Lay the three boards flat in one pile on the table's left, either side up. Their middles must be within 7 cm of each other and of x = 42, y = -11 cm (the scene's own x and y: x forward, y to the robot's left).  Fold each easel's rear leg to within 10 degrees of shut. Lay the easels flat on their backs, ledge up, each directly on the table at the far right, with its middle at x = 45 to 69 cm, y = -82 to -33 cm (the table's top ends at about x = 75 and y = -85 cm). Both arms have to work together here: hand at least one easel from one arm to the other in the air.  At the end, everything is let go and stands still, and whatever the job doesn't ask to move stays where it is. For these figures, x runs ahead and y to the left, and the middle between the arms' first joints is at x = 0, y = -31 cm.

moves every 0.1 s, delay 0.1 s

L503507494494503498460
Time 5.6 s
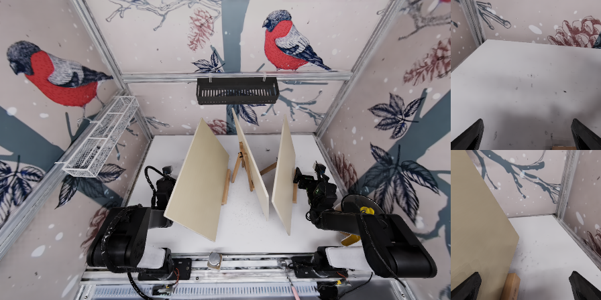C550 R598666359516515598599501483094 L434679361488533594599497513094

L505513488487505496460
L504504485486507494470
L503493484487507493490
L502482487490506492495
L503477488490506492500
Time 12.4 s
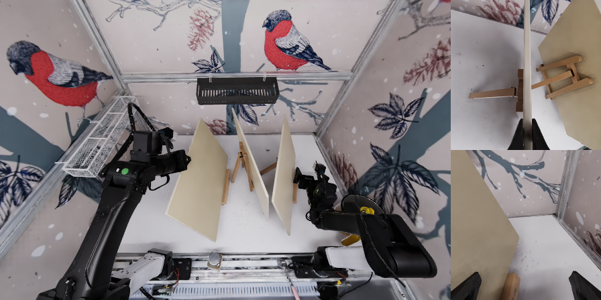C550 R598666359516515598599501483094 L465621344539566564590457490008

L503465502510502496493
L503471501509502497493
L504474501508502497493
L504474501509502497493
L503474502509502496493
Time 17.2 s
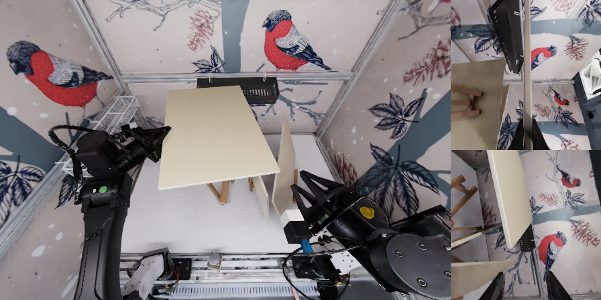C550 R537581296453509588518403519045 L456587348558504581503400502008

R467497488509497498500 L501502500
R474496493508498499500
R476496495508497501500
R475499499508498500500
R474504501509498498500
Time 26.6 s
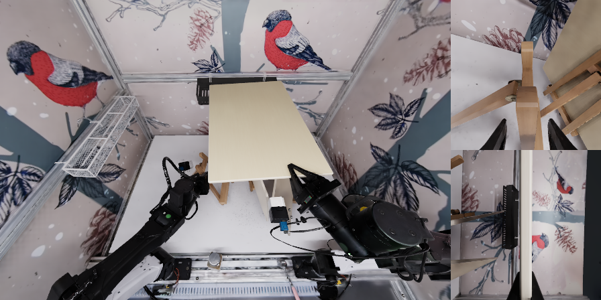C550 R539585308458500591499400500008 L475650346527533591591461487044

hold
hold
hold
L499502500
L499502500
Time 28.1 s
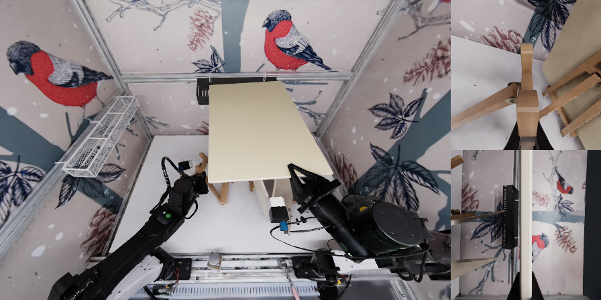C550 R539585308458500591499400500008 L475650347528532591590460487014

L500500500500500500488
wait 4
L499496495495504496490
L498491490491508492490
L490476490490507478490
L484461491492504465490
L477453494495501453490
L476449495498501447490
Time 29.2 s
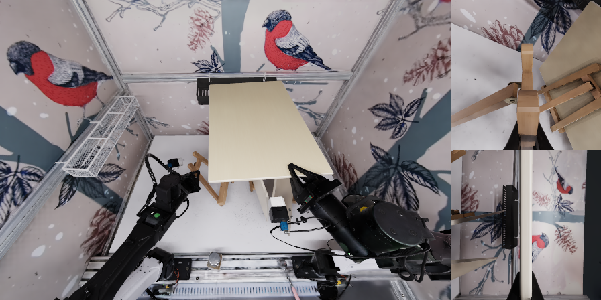C550 R539585308458500591499400500008 L467646346533534588582443491014

L474456496502502448490
L473463496507502453490
L467483496509500466490
L461497497510498479490
R490500496498502503493 L454514497508495504490
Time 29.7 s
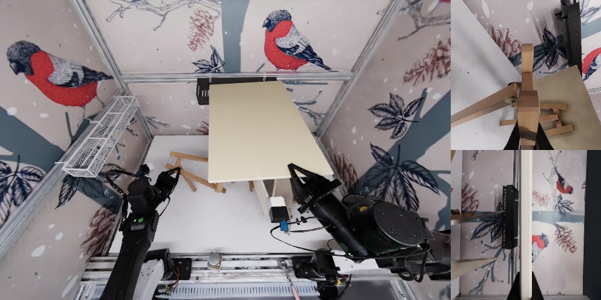C550 R539585308458500591499400500008 L448642346535519592541409503014

R481499492497504506493 L450534498502492525490
R458502486497500507493 L457534496497494540490
R442506483498496507493 L464532495492495548490
R435513484500492505493 L469516493491498552490
R435516486501488505493 L467500495491499554490
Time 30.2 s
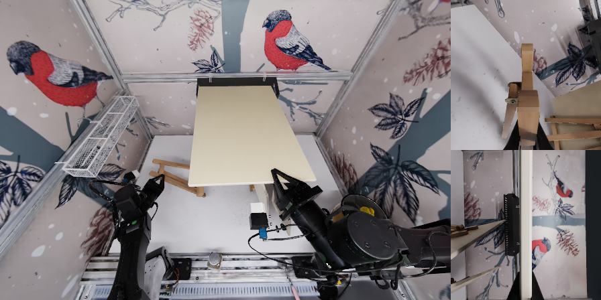C550 R525586304457500590503400502008 L429655345516530594565425513013

R446519490501487507493 L460471498495499556490
R451524493502487506493 L452459500496497559490
R453535495500489504493 L440464500496493556490
R454543498498490502493 L435469501497492552490
R461551503495493502493 L444480500498492537490
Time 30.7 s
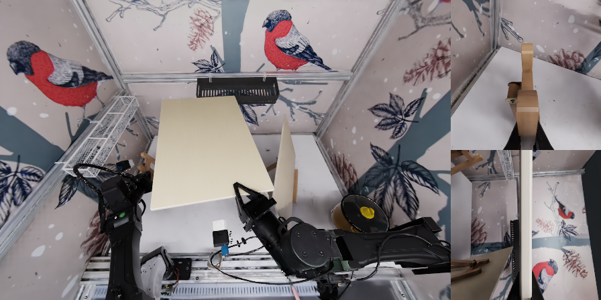C550 R504596301446498584507400503008 L414646345492538592596478517014

R469554507492495504493 L456485501499493524490
R476555514491499504493 L473486501501495515490
R479553519491501505493 L484487502502497510490
R479552525493503505493 L490486501502498507490
R479552528494504504493 L492486501503498506490
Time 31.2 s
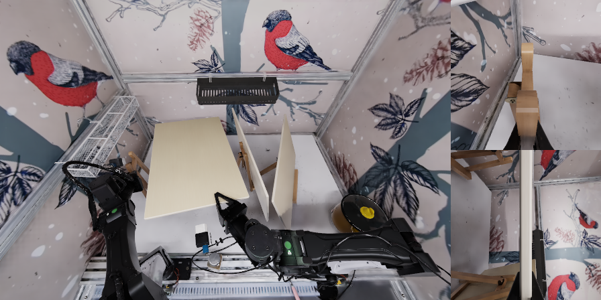C550 R491619305443507582504401511008 L402645345479539590597500523014

R478553530495505504493 L492486501503498505490
R478554530496505503493 L493486501503498505490
R478555529497505503493 L494487501503499504490
R480555529497505502493 L497487502503500504490
R481554529497505502493 L499489502503500502490
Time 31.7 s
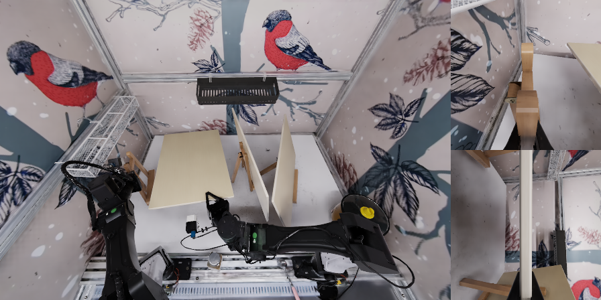C550 R481644317449515585501402518008 L400644345476538589597503525014

R482552530498505502493 L501490502503501502490
R484541526499505504493 L502493502503501501490
R486531522500505506493 L502494502
R492519514501504507493 L502494502
R496511509502503508493 L502495501
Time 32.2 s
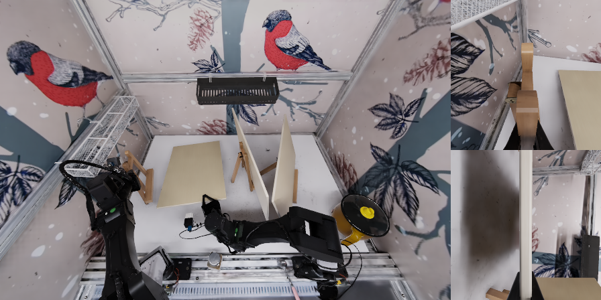C550 R475670327455523586493403523008 L399643345475537589597504525014

R500512505502503506493 L502496501
R503518504501503503493 L502497500
R505515504501503501493 L502498500
R506510504501503500493
R507507503501503499493
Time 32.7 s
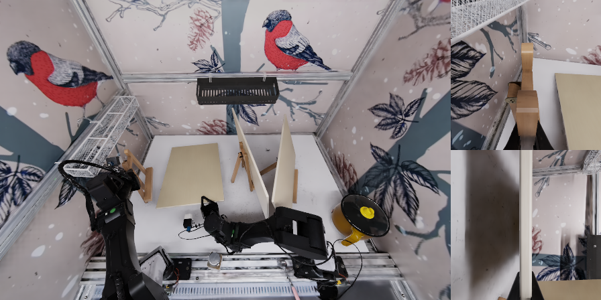C550 R473675327454520586498402522008 L399641345475535590597505525014

R508506503501503499493
R508506503501503499493
R508506503501503499493
R508505503500503499493
R508505503500503499493
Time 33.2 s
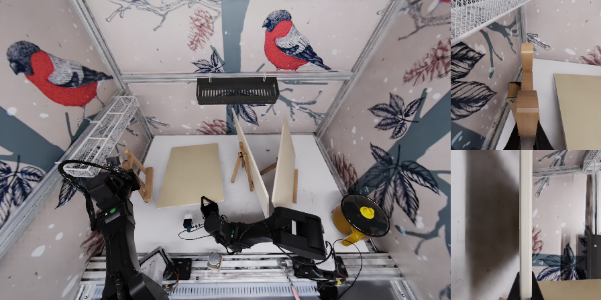C550 R473676327454520586498402522008 L399641345475535590597505525014

R507504503500503498493
R506503503
R504503502
R502502501
R500502499
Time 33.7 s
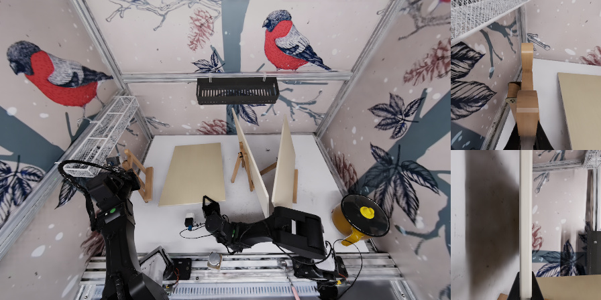C550 R475676329457520588499402521008 L399641345475535590597504525014

R499502498
R499502498
R499502498
R499502499
R499502499
R499502499
R499502499
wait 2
R501515498493499497537
R502528496486499496537
R502534494481498495526
R500532494479498497500
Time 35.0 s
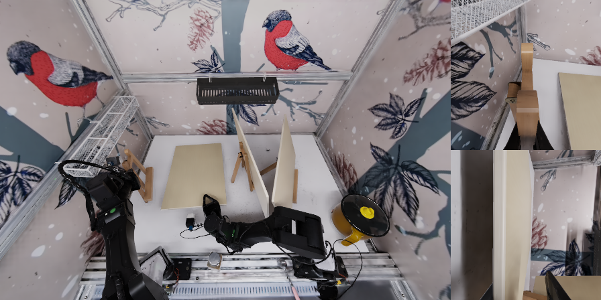C550 R476681328458526587496404527044 L399641345475535590597504525014

R499528494479498499500
R499525494479498499500
R499523495479499500500
R499521496480499500500
R501516492483500501500
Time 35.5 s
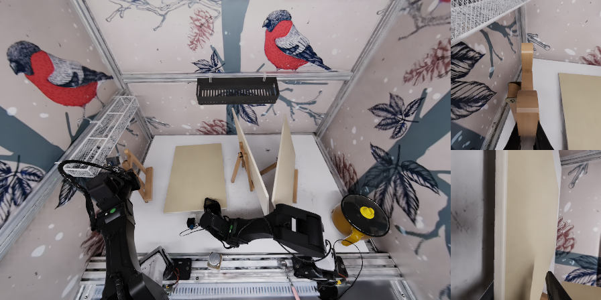C550 R476691327459548578494414550044 L399641345475535590597504525014

R502512489487501501500
R505506478491502499500
R507499470495502498500
R503481461495500500500
R501467455493498502500
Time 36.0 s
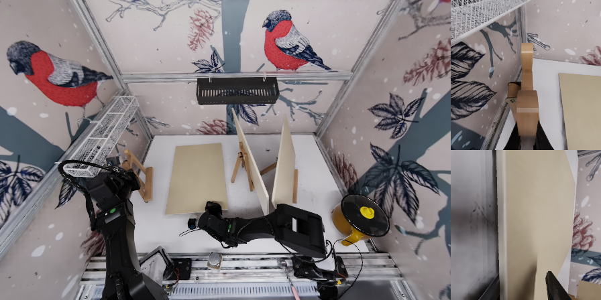C550 R478694323462555574495419558044 L399641345475535590597504525014

R494444467488498514500 L515502496495504492490
R488431480483499524500 L530503492491507484490
R484427490480499529500 L543486490491511479490
R484429494478499530500 L551466491494515478490
R485433495478498530500 L551451492497516479490
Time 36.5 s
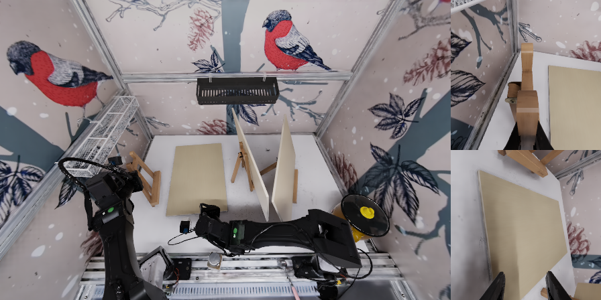C550 R472667313446551567515427567044 L406640343485543589598494519014

R486434494477497529500 L549448492498517479490
R486432493477496530500 L547452491497517478490
R486428493477496531500 L545456491495517477490
R487424494477495533500 L543459491494517476490
R488422495478494534500 L542458490494517476490
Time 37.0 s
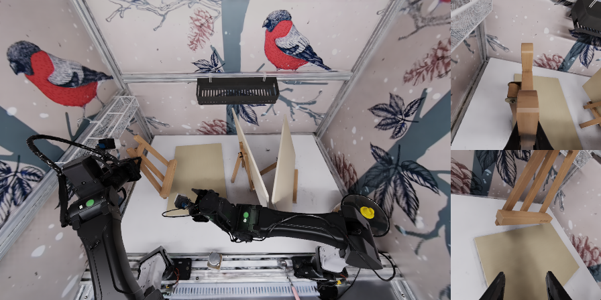C550 R466637315428537558541456580044 L421615342510541591597475501014

R490421497478493535500 L541457489494516476490
R492419498478492536500 L541457489494517476490
R494419501480492537500 L540457489494517476490
R497418502482492536500 L540458488493517475490
R499434503488493528500 L537459489493516477490
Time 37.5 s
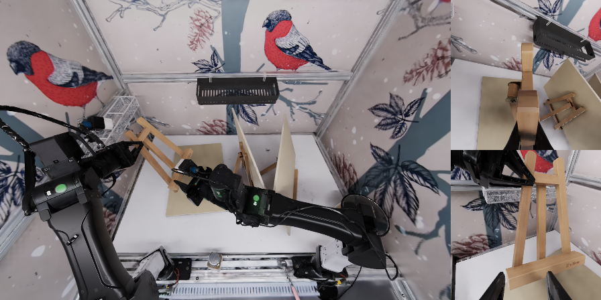C550 R463607319415514551551496586044 L432594340533536587588455485014

R500449503493495520500 L535459490494516478490
R498474500497495510500 L527467494497513484490
R496491497498495504500 L519474498499510489490
R495502496498495501500 L512489499497507492490
R494505496499496500500 L508497500496505494490
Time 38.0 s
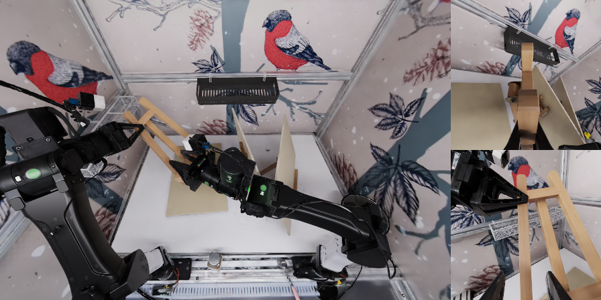C550 R465590321413498549549512586044 L441576339548528583579445472013

R495504496499496500500 L506504499495504494490
R495505496499496499500 L506506499495503494490
R495505497499496499500 L506505499496503495490
R496505498 L506505499496503495490
R497505500 L505505500496503495490
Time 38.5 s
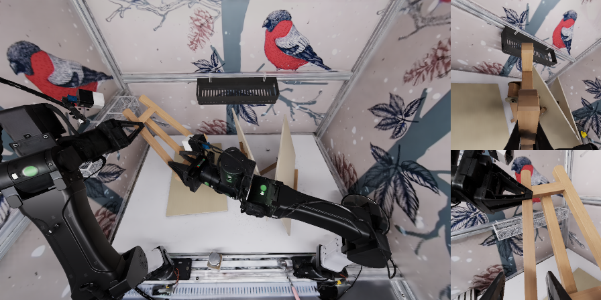C550 R464590320412498547546513588044 L441575339550528582578444472013

R497505500 L503504500497502496490
R498504501 L501503501498502498490
R499503501 L500503501
L500502501
hold
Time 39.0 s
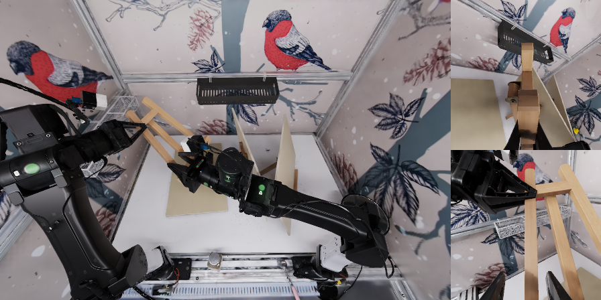C550 R463591320411499545545514588044 L443576339553528580574439472013

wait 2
R494503503499500498500
R488506506498499496500
R480507511497498494500
R476508514497498493500
R476507515497498494500
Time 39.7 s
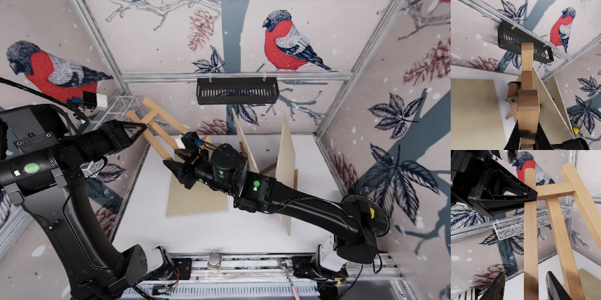C550 R459590323411501545545514588044 L442577339553528580575440472013

R477506514498498495500
R482502511499498497500
R487497508500499500500
R493498504
R497500500
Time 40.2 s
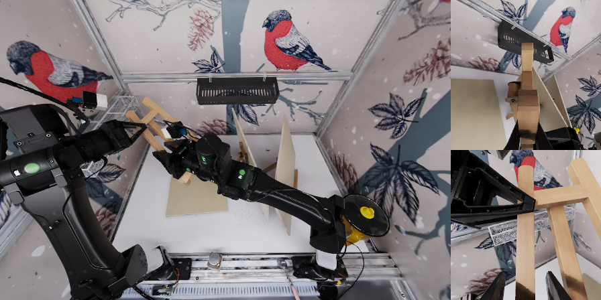C550 R451589329410502544544514589044 L442577339553528580575440472013

R498502499
R499503499
R499503499
R499503499
R499503499
R499502499
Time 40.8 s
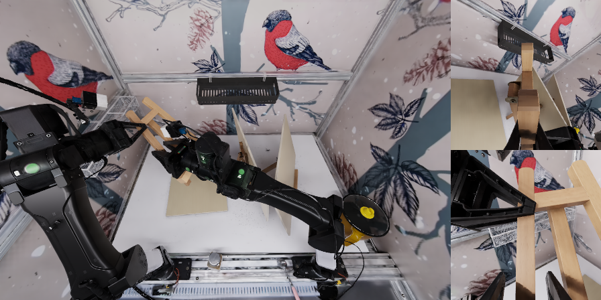C550 R451589329410502544544514589044 L443576339553528580575440472013

hold
R499501500499500499460
R499501500500500499460
R500500500500500500477
R500500499500500500483
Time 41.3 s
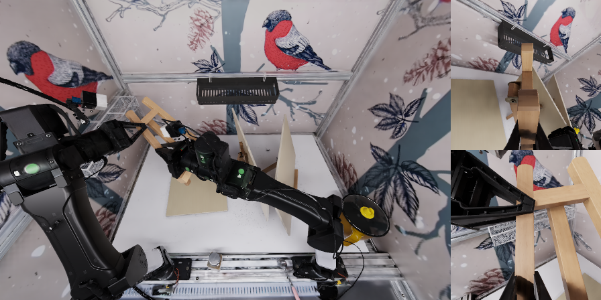C550 R451589329410503544544514589018 L443576339553528580575440472013

R500500499500500500483
R500500500500500500483
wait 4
L500500500500500500532
L500500500500500500532
L499500500499499500524
R501494499 L498502501
R502490499502500503490 L498502501
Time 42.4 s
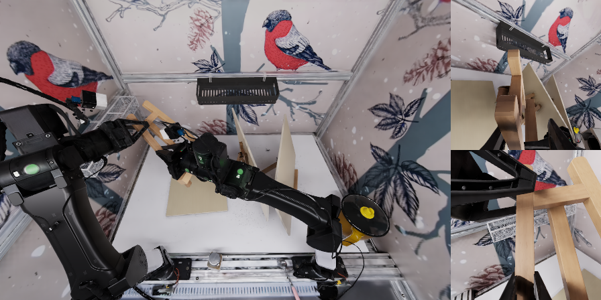C550 R450592329410506544544514588018 L443576339554527580575440470044

R502490499502500503490 L498502501
R502490500502500503490 L498502501
R502491499502500503490 L498502501
R507491513501500501490 L498503501
R513493526 L498503502
R533484535503508499490 L498503502
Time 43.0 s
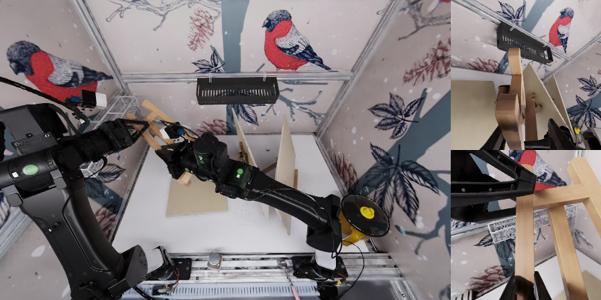C550 R450591330410505543543514589018 L443576338553528580575441471044

R550477539504516498490 L499502501
R564468525506521497490
R576457512507523497490
R581448502508523498490 L499503505498493501500
R583447501509524499490 L498506510496486502500
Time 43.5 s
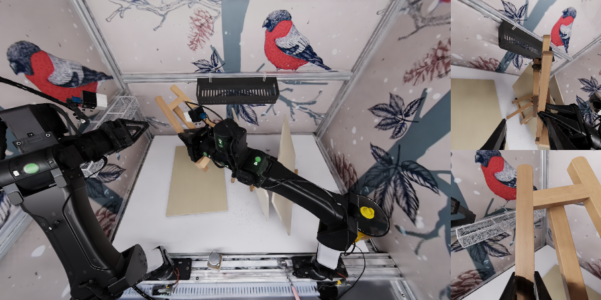C550 R468585343420506560560510579018 L443577339552529580575440473044

R581458503508524498490 L507508510495484503500
R578471506506525495490 L513506508496483504500
R577481509504525494490 L517505507497484504500
R577485509503525494490 L517506507497484504500
R579491506501525495490 L516507509497484504500
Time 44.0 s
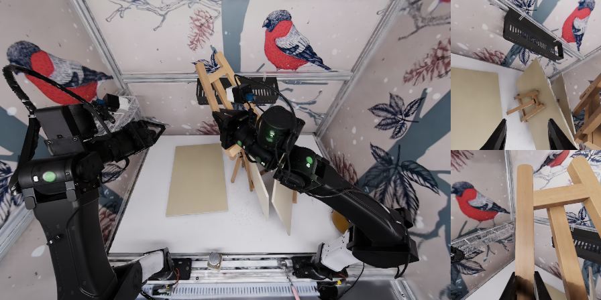C550 R496566342438496579579505562018 L453581340544539581579441485044

R581493504500525496490 L516508510497485503500
R581500503499525497490 L516508509498484503500
R580507503498524497490 L517508509498484502500
R578517503496524497490 L521509509499483502500
R575521502495522497490 L523510511499482502500
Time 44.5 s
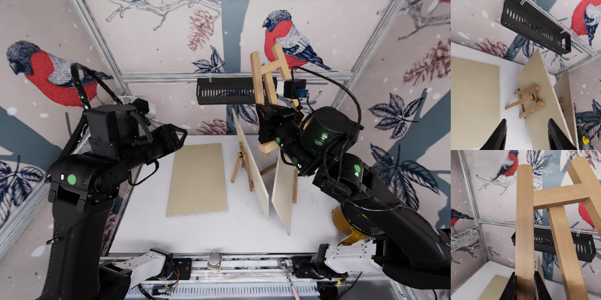C550 R525563343463494593593505537018 L468585339537546581583444494044

R572526502494521497490 L528514512498481502500
R570529501493520498490 L531516512498480502500
R567534501493518500490 L539519509498480502500
R565537501492516501490 L545520506499480502500
R562539501492514501490 L549522502500480502500
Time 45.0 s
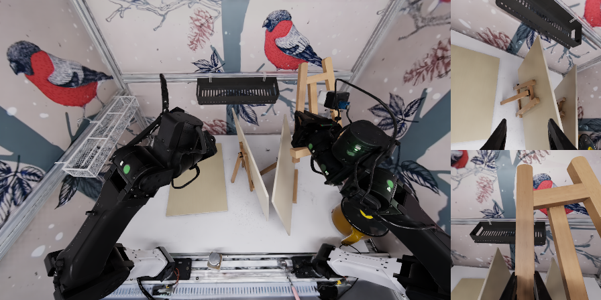C550 R554571344489498599599507511018 L488594339526553580586449506044

R558538500492512502490 L550526500500481503500
R552538500493509502490 L550528499500483504500
R549538501493506502490 L550528498500485504500
R546535503493503502490 L542522499501490504500
R542531503494501502490 L535517499501495503500
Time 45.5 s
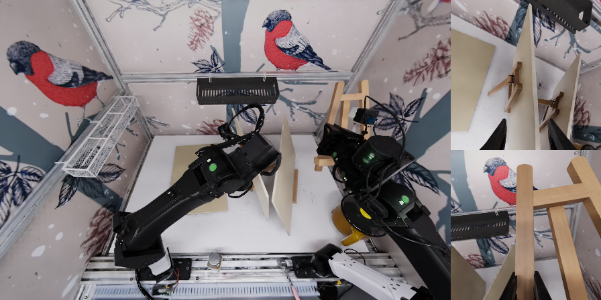C550 R581584345511504599599510489018 L517606336515557581587454517044

R537527503494499502490 L514507501502496503500
R534526503495498502490 L501499502502496502500
R535523503496499502490 L493497503503496502500
R537522503496500502490 L493498503502496502500
R537517501497503502490 L494501503502497503500
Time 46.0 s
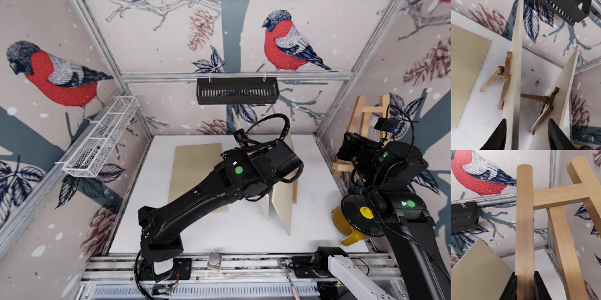C550 R603595347521511597597511478018 L524609335513558581587454519044

R537514499498506502490 L494501502502497503500
R521509501499503501490 L495501502501498503500
R507506502 L497502502
R498502503 L498502501
R497500502
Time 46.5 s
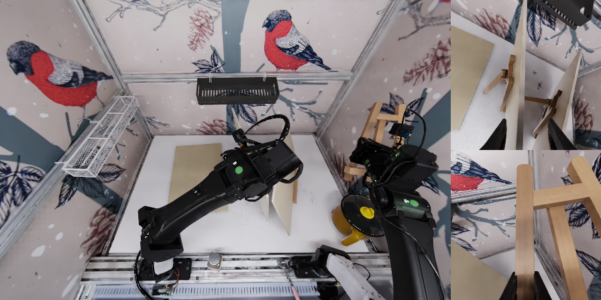C550 R615599346529514595595512470018 L523609336510557582587456520044

R498500502
R498501501
hold
hold
hold
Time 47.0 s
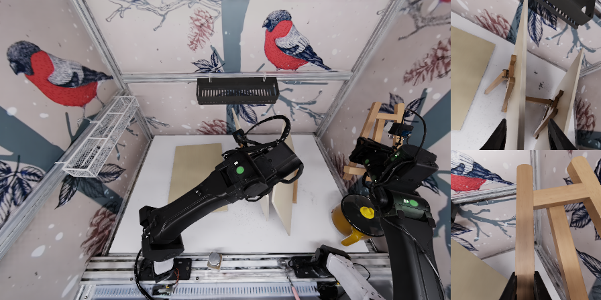C550 R615599346527514595595512471018 L523609336509557582588457520044

hold
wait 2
L497509506498502509500
L494517512496504518500
L493523519495505523500
L492526524494504524500
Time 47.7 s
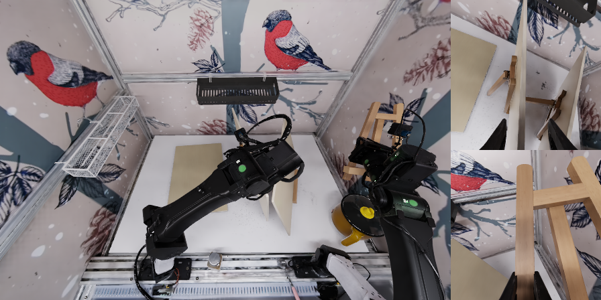C550 R614599346527514595595512471018 L523611338506558581591463520044

L496520522495502517500
L501513518497501510500
L501507509498502505500
L498504503498502504500
L497502501499502503500
